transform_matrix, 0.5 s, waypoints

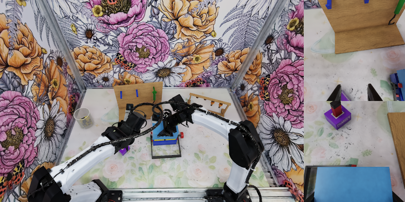R 310 19 131, 1 67 -74, 100 6 6, 76. L 298 169 199, 76 7 -64, 2 -100 -9, 34. Camera -134 67 880, 65 -1 -76, -1 -100 0
right matrix: -0.083 0.996 0.009 0.310 0.738 0.055 0.673 0.019 0.670 0.063 -0.740 0.131; gripper: 0.076
left matrix: 0.648 0.020 0.761 0.298 -0.052 -0.996 0.071 0.169 0.760 -0.086 -0.645 0.199; gripper: 0.034

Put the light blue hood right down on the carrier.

right matrix: -0.073 0.997 -0.002 0.307 0.748 0.056 0.661 0.018 0.660 0.047 -0.750 0.118; gripper: 0.066
left matrix: 0.648 0.020 0.761 0.299 -0.052 -0.996 0.071 0.168 0.760 -0.086 -0.644 0.199
